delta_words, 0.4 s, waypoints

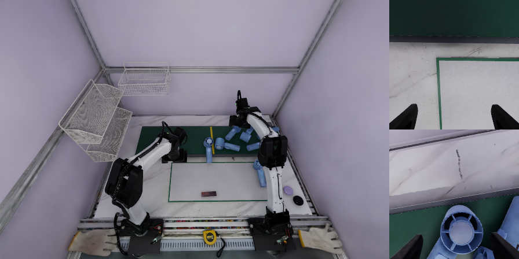R 290 793 687, 5 90 44, 99 2 -14, 81. L -97 792 421, 2 99 14, 100 -2 2, 81. Camera 894, 1 78 63, 100 -1 0

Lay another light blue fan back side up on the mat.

R right 5 down 22 away 5 tipnear 1 tipright 1 open 1 L right 6 up 43 away 2 ccw 6 tipright 14 open 1
